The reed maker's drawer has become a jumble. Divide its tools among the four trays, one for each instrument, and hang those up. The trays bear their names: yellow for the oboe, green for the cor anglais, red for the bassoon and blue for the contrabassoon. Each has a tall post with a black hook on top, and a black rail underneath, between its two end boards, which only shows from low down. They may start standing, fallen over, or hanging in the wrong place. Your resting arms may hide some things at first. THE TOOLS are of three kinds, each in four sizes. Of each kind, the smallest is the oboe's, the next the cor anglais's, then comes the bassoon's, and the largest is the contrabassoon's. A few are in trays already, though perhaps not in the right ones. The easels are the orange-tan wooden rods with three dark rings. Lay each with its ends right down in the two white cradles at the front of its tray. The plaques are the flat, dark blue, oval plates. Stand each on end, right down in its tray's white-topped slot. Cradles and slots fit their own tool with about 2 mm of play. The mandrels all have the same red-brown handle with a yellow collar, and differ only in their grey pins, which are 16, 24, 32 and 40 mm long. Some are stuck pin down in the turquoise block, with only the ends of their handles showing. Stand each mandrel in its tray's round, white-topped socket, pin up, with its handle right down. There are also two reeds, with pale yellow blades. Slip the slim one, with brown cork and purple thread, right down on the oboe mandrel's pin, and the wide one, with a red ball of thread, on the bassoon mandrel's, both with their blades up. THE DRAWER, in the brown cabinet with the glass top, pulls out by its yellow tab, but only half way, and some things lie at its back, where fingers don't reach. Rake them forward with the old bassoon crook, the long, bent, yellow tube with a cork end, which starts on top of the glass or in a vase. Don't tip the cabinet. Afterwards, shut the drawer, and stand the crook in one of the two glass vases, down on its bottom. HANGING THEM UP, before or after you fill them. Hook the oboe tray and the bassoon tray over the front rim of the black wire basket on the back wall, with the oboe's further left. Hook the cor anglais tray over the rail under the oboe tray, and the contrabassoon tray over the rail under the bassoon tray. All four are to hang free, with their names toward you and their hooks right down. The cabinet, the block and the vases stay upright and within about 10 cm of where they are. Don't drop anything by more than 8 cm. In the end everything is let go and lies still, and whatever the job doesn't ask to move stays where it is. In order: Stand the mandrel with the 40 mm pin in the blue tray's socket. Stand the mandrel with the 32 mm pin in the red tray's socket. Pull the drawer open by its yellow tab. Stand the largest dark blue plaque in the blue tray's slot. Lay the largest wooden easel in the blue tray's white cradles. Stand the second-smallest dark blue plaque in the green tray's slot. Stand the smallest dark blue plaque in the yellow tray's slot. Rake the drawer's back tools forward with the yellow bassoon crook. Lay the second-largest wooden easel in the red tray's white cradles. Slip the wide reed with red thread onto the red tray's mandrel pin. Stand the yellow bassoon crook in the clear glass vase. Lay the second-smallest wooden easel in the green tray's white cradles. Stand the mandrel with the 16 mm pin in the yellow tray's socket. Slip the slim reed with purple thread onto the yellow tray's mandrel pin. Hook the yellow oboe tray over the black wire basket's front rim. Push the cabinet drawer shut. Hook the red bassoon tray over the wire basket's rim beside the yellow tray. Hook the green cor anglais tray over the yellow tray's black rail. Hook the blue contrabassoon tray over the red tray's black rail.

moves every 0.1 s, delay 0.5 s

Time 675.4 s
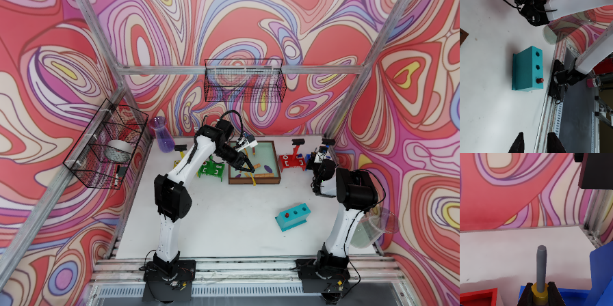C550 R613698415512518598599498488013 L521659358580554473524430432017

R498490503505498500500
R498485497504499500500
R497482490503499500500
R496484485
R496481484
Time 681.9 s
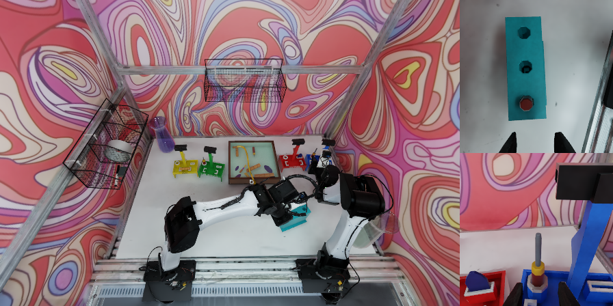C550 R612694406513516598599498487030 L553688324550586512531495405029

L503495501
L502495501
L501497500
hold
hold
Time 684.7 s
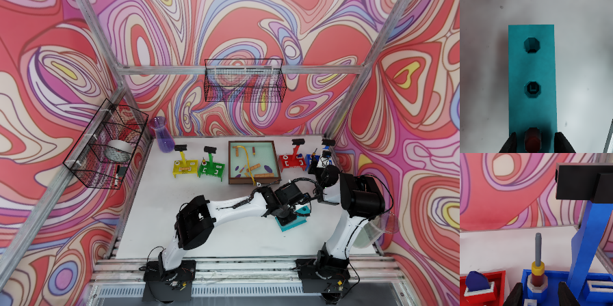C550 R612694406513516598599498487030 L559695327548586515533498406029

L500501500500500501489
hold
hold
hold
L499501499500500500505
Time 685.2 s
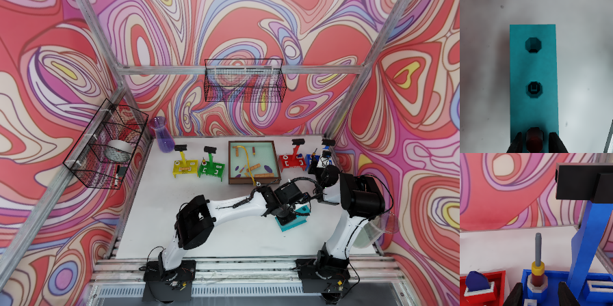C550 R612694406513516598599498487030 L559696328548586515534498406013

L499500499
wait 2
L499495499
L499489499
L499469499
L498450498
L498438498
L496437498
L494460497
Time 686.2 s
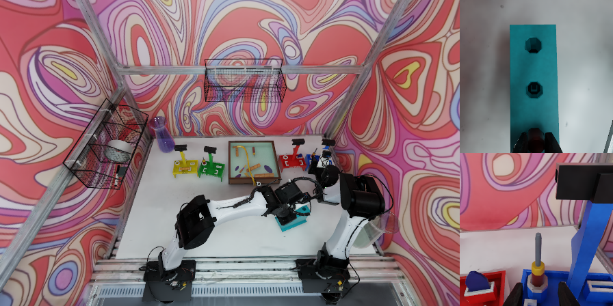C550 R612694406513516598599498487030 L559695328548586515534498406013

L491487496498500505500
L488510495497500508500
L490514496497500507500
L494507498498500504500
L496502498
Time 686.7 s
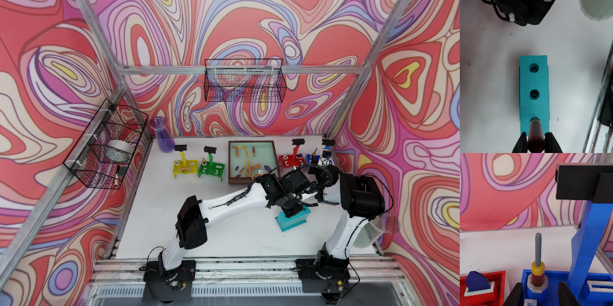C550 R612694406513516598599498487030 L561671329554582517533498406013

L497500499
hold
hold
L501498500
L501498501
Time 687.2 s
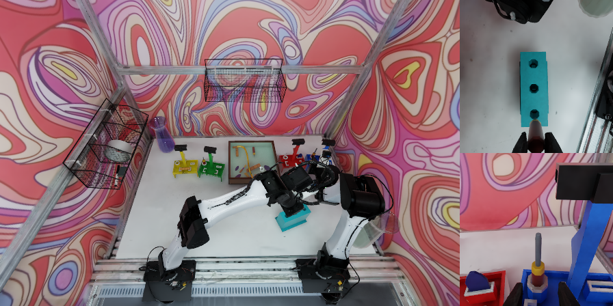C550 R612694406513516598599498487030 L559673327548586515533498406013

L501498501
L501499500
hold
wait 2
R493491491499500506500 L501496506499497495500
R486482482498500511500 L501492511497495490500
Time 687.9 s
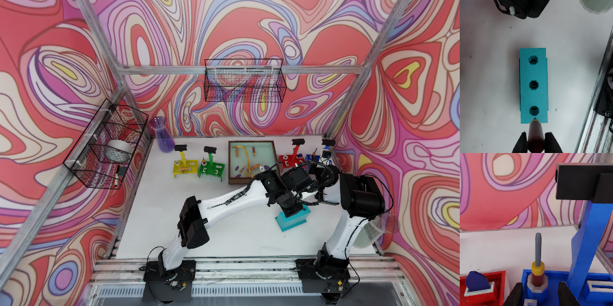C550 R612694406513516598599498487030 L558673327548587515533497406013

R481474475497501515500 L500489515496494486500
R477468472498501518500 L499480517496493482500
R477474471495502521500 L502468517497493477500
R482488472492503520500 L505466514499494477500
R482493471490504522500 L505468515498494476500
R481496470489504523500 L505471517497493476500
R483499472490503520500 L504473515497494478500
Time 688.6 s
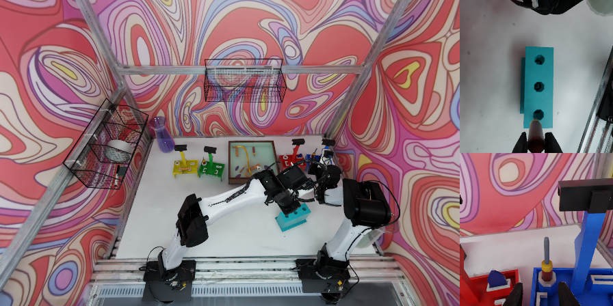C550 R607685400510515598599509488030 L557677331551585513539490409013

R483497471490504521500 L503471518498493477500
R482498470489504523500 L502470519497493475500
R485502474489503519500 L502471515498495478500
R484498473490504521500 L501469518498494476500
R482496473489504523500 L501468520498493474500
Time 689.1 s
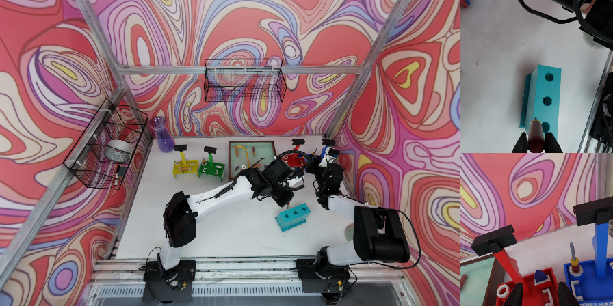C550 R598672390506520598593534487030 L556674339567573515546474415013

R485496478492504518500 L500471513499495478500
R484488478493504520500 L499469517499494476500
R483488477492505522500 L499466519499493474500
R477485474492505526500 L496467521498492471500
R476481473492505527500 L495466524497491470500
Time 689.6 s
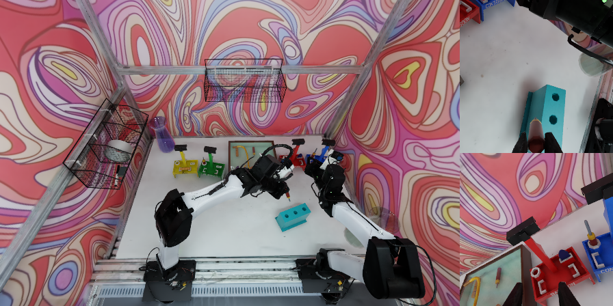C550 R590670381502528596583554483030 L555674346578560517548460422013

R478484475492506528500 L495463522498491469500
R478488476490507528500 L495460521498491468500
R478490478490507528500 L495459519498490468500
R477489480491507528500 L494460518498490468500
R478487483491507528500 L493462517498490468500
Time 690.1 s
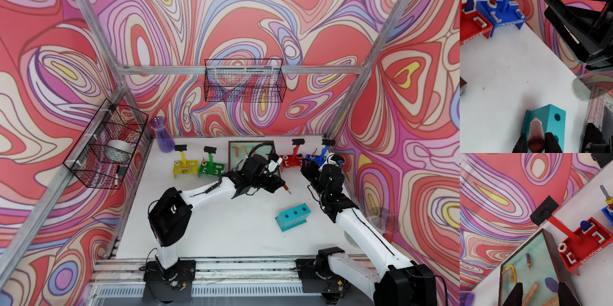C550 R580662373493532595565573480030 L552674355587544523547442433013

R478486485492507528500 L492466516497489469500
R479486488493507527500 L492471515497489471500
R481490492493507524500 L492475512497489475500
R485493495493507520500 L492476510498490478500
R494495497495506513500 L492473507497489477500
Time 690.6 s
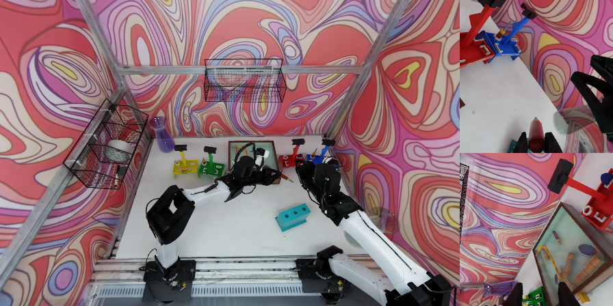C550 R566656366482536592533590471030 L550667363593514534532422446013

R501496497497505507500 L492474505497490477500
R505498497498504503500 L492479503497491480500
R504498497499503501500 L495482499498492483500
R504497498 L496482496499493485500
R504496498 L496483496499494486500
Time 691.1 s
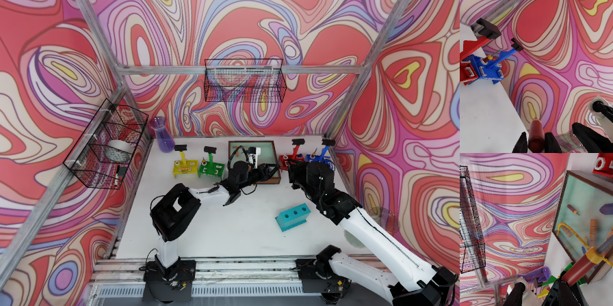C550 R557652364476537590508593464030 L549662367590495544518413454013

R503496498 L496485496499494487500
R502497498 L495488496498494488500
R501498498 L496492496499495491500
R501499499 L497495496500497494500
L498497497501497496500
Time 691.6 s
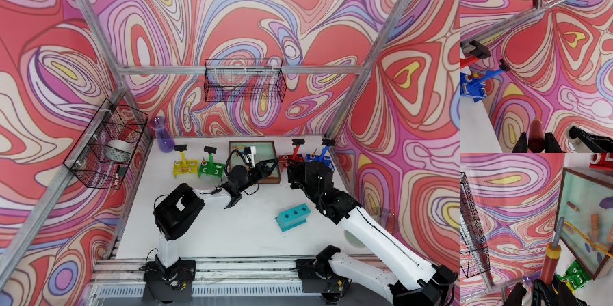C550 R558653364478537590504593463030 L548656368583481552505409460013

L498499496501498498500
L499500496
L500500495
L500500495
L500499497
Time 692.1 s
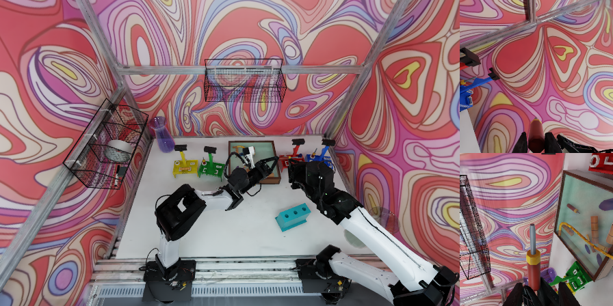C550 R558652363479537590504593463030 L547653369579475556499408462013

hold
hold
hold
hold
hold
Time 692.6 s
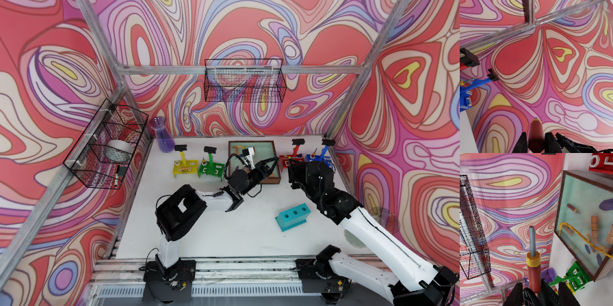C550 R558652363479537590504593463030 L547653368578474557498408461013

R499500507499498499500
R498500512498497498500
R496501516497495498500
R495503515497495497500
R494504511497494497500
R494505509498495498500
R495506509498496499500
R495507509498497499500
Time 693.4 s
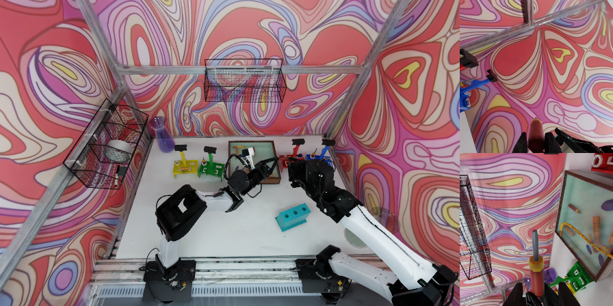C550 R558651366478538590505592462030 L547653368578474557498408461013

R495506510
R496502508
R497499506
R497497505
R497497505
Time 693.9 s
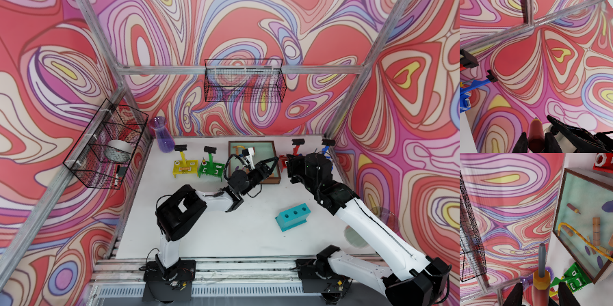C550 R557653369476541588508591459030 L547653368578474557498408461013

R497498505
R498499505
R498499504
R499499502
hold
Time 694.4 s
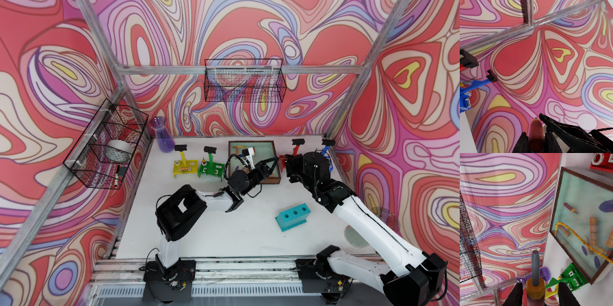C550 R557654370476542587509591459030 L547653368578474557498408461013

hold
hold
R500501500500500500479
R500501500500500500479
R501501500500500500489
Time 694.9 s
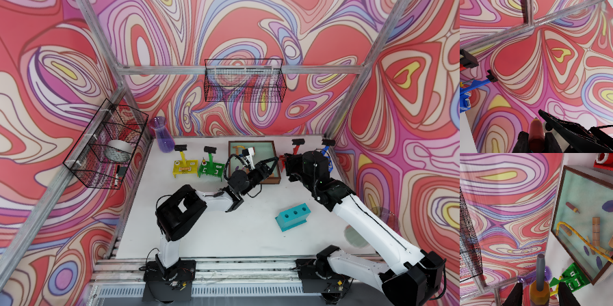C550 R556653371474541587509591459030 L547653368578474557498408461013

hold
hold
hold
R501500500500501500505
hold
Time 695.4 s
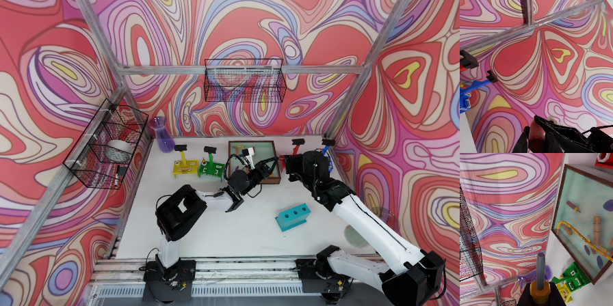C550 R556653372474541587509591459013 L547653368577473558498408461013

hold
hold
L500501500500500500514
L500501500500500500514
L500501500500500500510
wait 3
L492502495
L487504491
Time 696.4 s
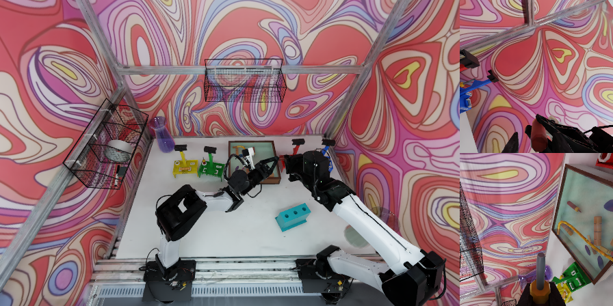C550 R556653372474541587509591460013 L547653368577474558498408461026

L483503488
L486495491
L487482490503500495500
L487472490505500493500
L486473489505500494500
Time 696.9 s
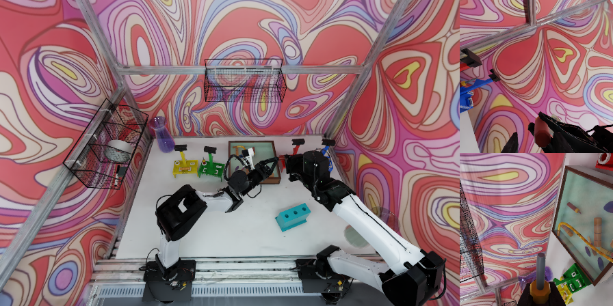C550 R556654372475542587509591459013 L546656367578476558499408462027

L486475490505500494500
L487477491504500494500
L487479491504500494500
L488479491504500494500
L490477493504500494500
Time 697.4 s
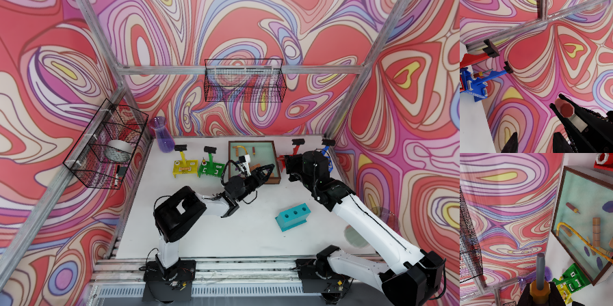C550 R556653372475542587509591459013 L542662364579480559503406465027

L492475495505500494500
L493475496505500494500
L493476496504500494500
L493477497504500495500
L494478497504500495500
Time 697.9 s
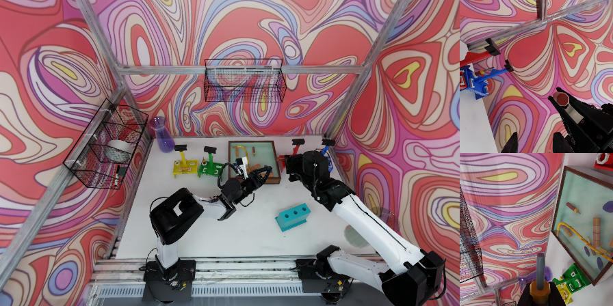C550 R556653372475542587509591459013 L540663362579480559503406465027

L494480497503500495500
L496487499502500497500
L498496500
hold
L500503501
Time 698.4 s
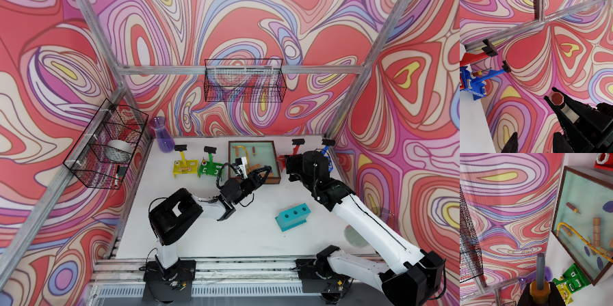C550 R556653372475542587509591459013 L539660361578477558501407463027

L500503501
L501503500
L501502500
L501502500
L501502500
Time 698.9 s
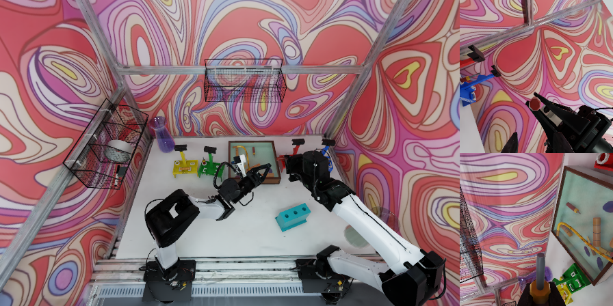C550 R556653372475541588509591459013 L538656361577473558498408461027

L501502500
L501502500
L501502500
R501499505500501494500 L487499503501498506500
R503499509499502488500 L473495507502495511500
R504498512499502485500 L468492508503493512500
R505503514497503480500 L466491513505491515500
R506508513495504475500 L469502516505491519500
R506513514494504472500 L470515524503489524500
R508516513494505470500 L470520528503489525500
R510520513494505469500 L473521529503489526500
R510521512494506469500 L474518530504489525500
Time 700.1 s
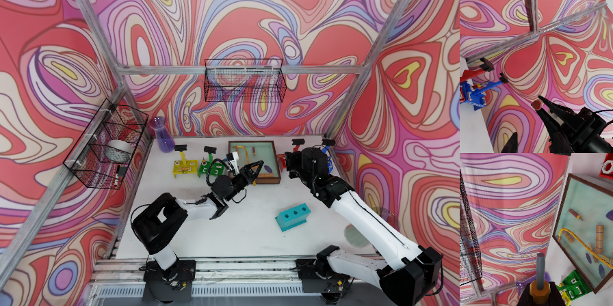C550 R557651376482543589518590460013 L527651365574478563509410458027

R510522513495506469500 L474510530506489524500
R510522513495506469500 L472503529507489524500
R510523513495506468500 L480498520506493517500
R510521514496506469500 L490495510505496511500
R511521516497506469500 L498494504504498506500
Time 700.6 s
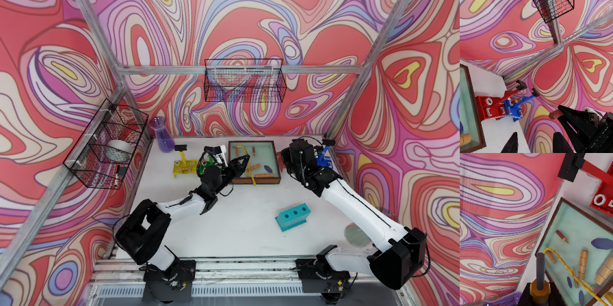C550 R558655381498549587540580455013 L514657375568496573537416460027

R511521518498506470500 L500493502504499504500
R512521520498506470500 L500490502504499502500
R511523521498505470500 L501489502504499501500
R513524522498505470500 L500489502503499501500
R515526523498506470500 L500491501
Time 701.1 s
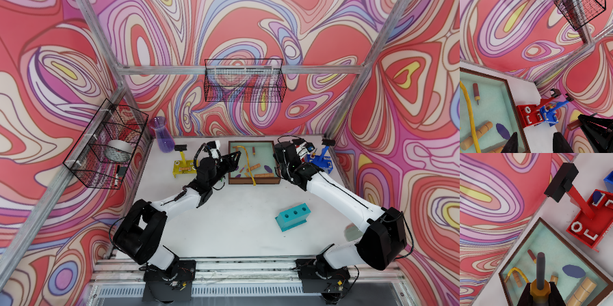C550 R561664386520552583562559448013 L507660381562505578555426462027

R518528525497506469500 L500495500
R521531527496507469500
R525530530496507469500 L500502501
R525527529497507472500 L500502501
R519518522498505478500
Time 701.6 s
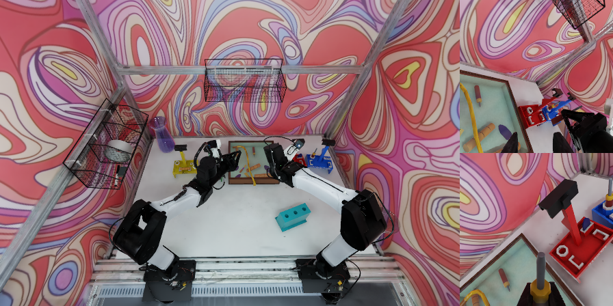C550 R563673396541542581577532445013 L507658382562504578556428459027

R517512518498504486500
R516508516498502492500
R516509516497502496500
R514511516497502498500
R508512514496500499500
